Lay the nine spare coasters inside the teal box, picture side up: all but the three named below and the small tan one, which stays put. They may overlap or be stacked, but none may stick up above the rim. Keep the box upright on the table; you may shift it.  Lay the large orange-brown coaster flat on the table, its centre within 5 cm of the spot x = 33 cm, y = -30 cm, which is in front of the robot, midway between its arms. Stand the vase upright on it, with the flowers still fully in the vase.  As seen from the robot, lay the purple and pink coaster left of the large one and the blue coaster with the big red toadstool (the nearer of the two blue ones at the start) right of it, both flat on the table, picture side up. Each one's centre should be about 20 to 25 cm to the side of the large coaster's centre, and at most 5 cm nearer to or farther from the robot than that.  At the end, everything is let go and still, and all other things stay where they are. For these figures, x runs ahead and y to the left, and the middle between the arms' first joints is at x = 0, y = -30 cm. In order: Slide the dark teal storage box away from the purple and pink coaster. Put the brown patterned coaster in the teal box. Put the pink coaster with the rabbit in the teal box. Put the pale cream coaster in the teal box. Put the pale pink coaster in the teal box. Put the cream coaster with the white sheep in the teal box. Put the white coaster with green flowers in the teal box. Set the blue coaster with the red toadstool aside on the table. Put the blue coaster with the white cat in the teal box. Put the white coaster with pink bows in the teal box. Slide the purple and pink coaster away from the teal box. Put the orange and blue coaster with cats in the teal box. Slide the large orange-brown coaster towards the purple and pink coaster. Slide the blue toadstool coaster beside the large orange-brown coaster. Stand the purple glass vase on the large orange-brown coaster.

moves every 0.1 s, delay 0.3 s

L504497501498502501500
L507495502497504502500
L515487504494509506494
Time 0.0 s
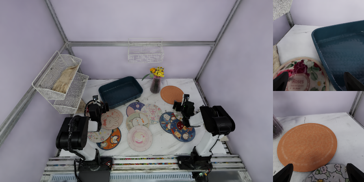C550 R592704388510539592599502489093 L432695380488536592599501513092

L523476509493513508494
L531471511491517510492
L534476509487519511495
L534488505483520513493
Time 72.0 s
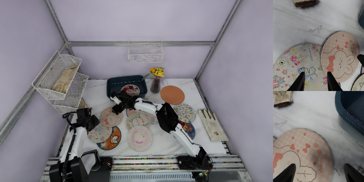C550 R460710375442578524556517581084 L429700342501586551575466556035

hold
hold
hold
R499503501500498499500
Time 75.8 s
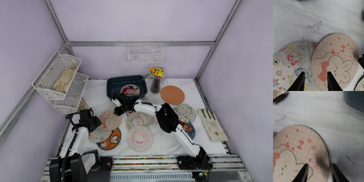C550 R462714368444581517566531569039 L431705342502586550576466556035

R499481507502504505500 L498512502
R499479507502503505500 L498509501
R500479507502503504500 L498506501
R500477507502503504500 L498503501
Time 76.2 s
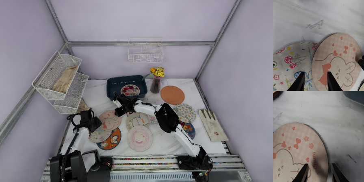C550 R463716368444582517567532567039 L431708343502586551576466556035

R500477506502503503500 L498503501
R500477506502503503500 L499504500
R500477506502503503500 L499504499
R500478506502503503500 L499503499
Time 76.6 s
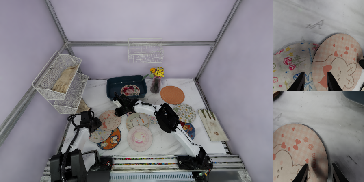C550 R463716368444581517567532567039 L431709343501586551576465556035

R500480506502502503500
R501487504
R501496502
R501504500
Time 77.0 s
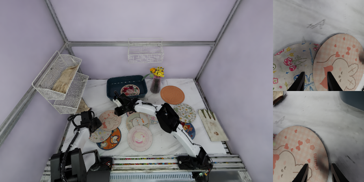C550 R462712369442579519567533566039 L431710343501586551576466556035

R501506499
R501506499
R500506499
R500505499
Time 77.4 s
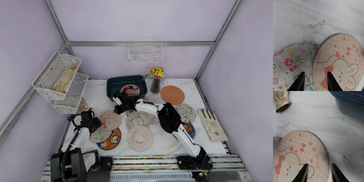C550 R462709370441578520567533566039 L431710343501586551576466556035

R500504499
R500504499
R500504500
R500503500
R499503500
R502506497500503500500 L501502501500503500500
R505509494500507500500 L502504502500507500500
R511512489500512499500 L503507505500512500500
R511504487501516501500 L504508507501517500500
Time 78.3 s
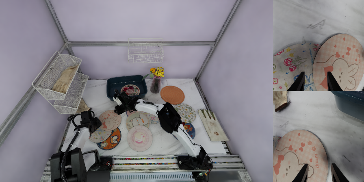C550 R463710370442579520567533566039 L431710343501586551576466556035

R505497489502513502500 L504507507502515500500
R502500493501510502500 L504504507503512500500
R500503498501506502500 L504503507504508500500
R501507499500504501500 L503504505503506500500
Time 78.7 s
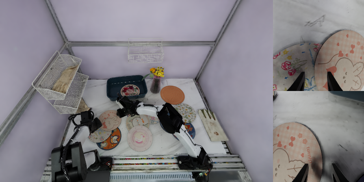C550 R467716366446580526575532557039 L431714343506588548581468549035

R501510498 L503506503502504499500
R502514496 L502506503502503499500
R502515496 L502506502502502499500
R503517495498501497500 L502507500
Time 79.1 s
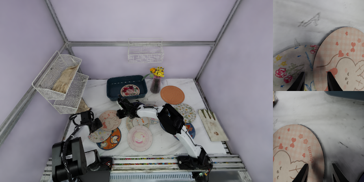C550 R467716366444578530577534555039 L432715344508587549584467544035

R500517493498501497500 L504507498
R497516490498500497500 L506506498
R493515488498500497500 L509506497498502498500
R489515486498500497500 L510505498497501498500
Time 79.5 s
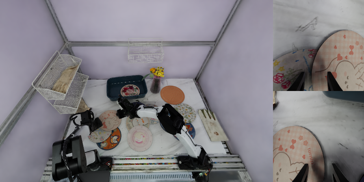C550 R466716367444577531577534554039 L431715347508585552584466542035

R487513487498500497500 L512504499497501498500
R487511488498500497500 L513503499497501498500
R490511490497500496500 L511500498497500497500
R490510489497499497500 L512498499497501496500
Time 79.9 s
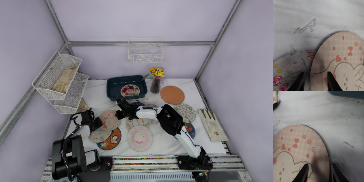C550 R464716365444576532577534554039 L432715347507585553585467542035

R491510488497498498500 L512494498498502496500
R491509487497498499500 L512491498498502495500
R491509487496497499500 L511488499499503494500
R491509487496497500500 L510485501501503493500
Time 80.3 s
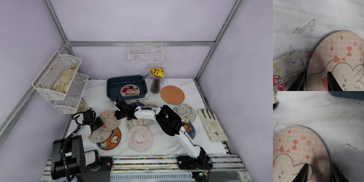C550 R463716365447577534579531552039 L432715347505586551584469544035

R491508487495497501500 L509484504505503487500
R490507486495497502500 L508482507509503481500
R490506486494497503508 L508481509512504476500
R492506487494497504508 L512481509513507474500
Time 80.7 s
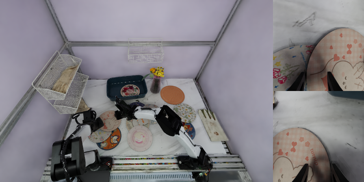C550 R463716365447578534580531552039 L434715345508587548583468545035

R493506489493497505508 L515482509514509473500
R495506490493497505500 L517483509515510472500
R496507491494497504500 L521483511515511474493
R497507491495497503500 L525483512516511475493
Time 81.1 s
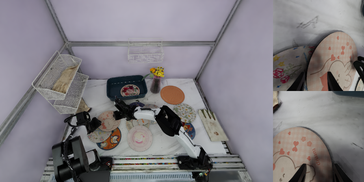C550 R461716364445577533579535551047 L432713345521582554574451546035

R497508491496497502500 L527482513517511477491
R498508491497497501500 L525482512517510477495
R503506496 L519479510514507481488
R509503501 L514475508513505484490
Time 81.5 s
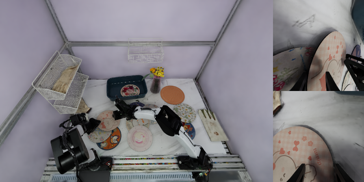C550 R460715363442576529577539551050 L435712347542569560561430538026

R517493507 L511471506511504486486
R525484510 L509472504508503487491
R536476511499501496500 L508474502506502490489
R544468511501503495500 L504478500503501494494
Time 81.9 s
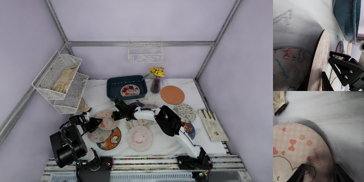C550 R459715362440575528575541552050 L438708349553555564550419529014

R542463512503503495500 L502482499501500496500
R543462512505504496495 L500482500501500497500
R545465512507505496495 L499480502502501498500
R552471510507506494500 L499478503503501498499
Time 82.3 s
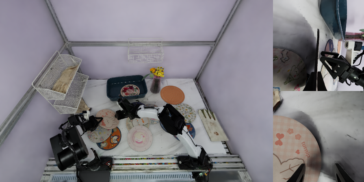C550 R469714363443578525577541549050 L440702350559547566543413523002

R540475512507505495500 L499481503503501498499
R541475514507506495500 L500484502503501498499
R544475514508506495500 L500486502503501498499
R553475512508507493500 L500485503503501499499
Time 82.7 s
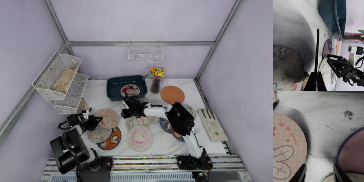C550 R479709362446580526579539547046 L440700350559547566543413524002

R542474514508506495500 L499485504504501499499
R541473515509506495493 L499484504504501499499
R545476513509506494493 L500485504504501499499
R553479510508506492500 L500485504504501499499
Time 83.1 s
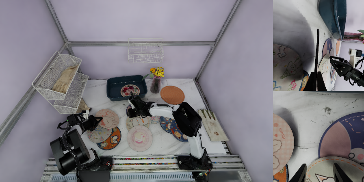C550 R492707363451582530583534544046 L440699349559547565542413525002

R547478512508506493500 L509473502504503499499
R538477512508505495500 L517461500504505499499
R526481509507504496500 L516461501504505499499
R520485507505503496500 L519462504502506498499
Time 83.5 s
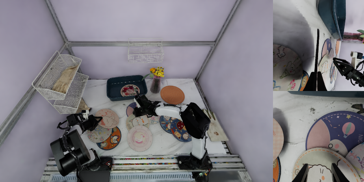C550 R501705364455583534586530541039 L440698349559547566542413525002

R515486507505502496500 L519469505499505497499
R513486507505502497500 L521469506499506497499
R513485508505502497500 L517469506501504498499
R513485507505502497500 L512474505501503498499
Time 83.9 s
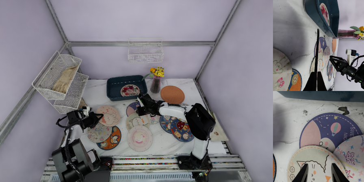C550 R506703364458583536587527540039 L446688350562546563544413520002

R511486507504502498500 L510478506
R507490505503501499500 L509481507
R504496502 L508481508502502499499
L506481509503502499499
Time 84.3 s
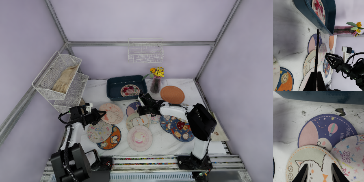C550 R508701366459583539588525540039 L450683352565546561544412520002

L505480510503502500499
L506481509503502500499
L506483509503502500499
L505486507502502499499
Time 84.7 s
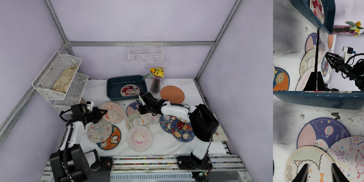C550 R510699366460582540589523540039 L452681353566546559544412520002

L503487506502501499499
L502488505503501499499
L502488504503501499499
L502488504504502500499
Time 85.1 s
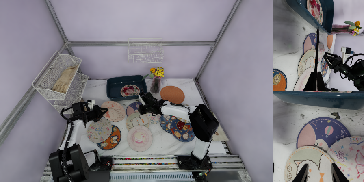C550 R510700366460582540589523540039 L453679354566547559544412520002

L502488504504502500499
L502489504504502500499
L502492502503502499499
L502495500
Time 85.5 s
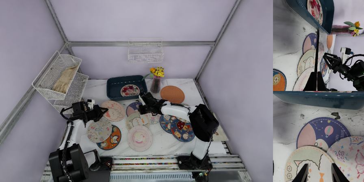C550 R510700366460582540589523540039 L453678355566546559544412520002

L502497500
L501497500
L500498500
hold
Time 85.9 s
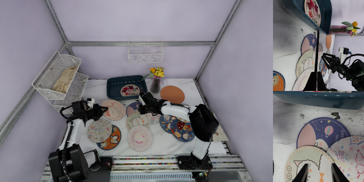C550 R510700366460582540589523540039 L453677355567545559544412518002

hold
hold
hold
L503501508
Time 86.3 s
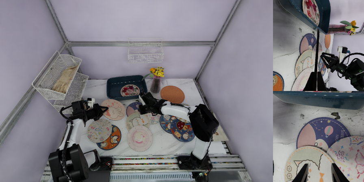C550 R510700366460582540589523540039 L454676355568544559543411517002

L505500516
L509500529499500501499
L510500538499500501499
L509500542
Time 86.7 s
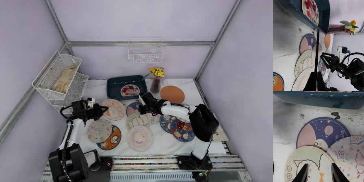C550 R510700366460583540589523540039 L455676357569544558543411515002

L508500544
L509499544500497501499
L510499546
L505500533500497501499
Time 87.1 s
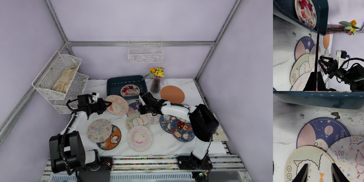C550 R510700366460583540589523540039 L459676367571544555544411514002

L505501533500497501499
L507501535499497501499
L511501544
L507503532499497501499
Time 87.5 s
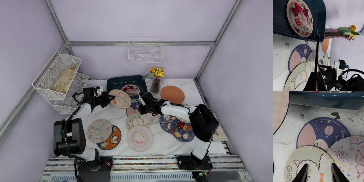C550 R510700366460582540589523540039 L463676379572544554544411513002

L506503531498497501499
L507504534498497501499
L511504542498498501499
L508507529497498501499
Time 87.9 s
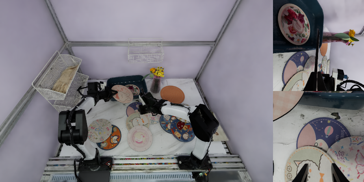C550 R510699366460582540589523540039 L467675390573543553544411512002

L507508528496498501499
L508507532496498501499
L511506541496498501499
L509510528495498501499
